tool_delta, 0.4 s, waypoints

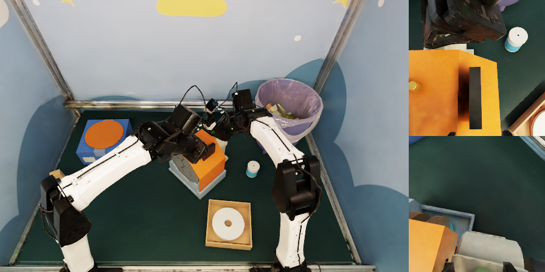R 49 686 610, -59 71 39, 55 0 83, 35. L 0 626 473, 46 76 46, 70 0 -71, 34. Camera 882, 1 76 64, 100 -2 0

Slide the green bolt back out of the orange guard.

R495500503498498502495 L501500500499500500499
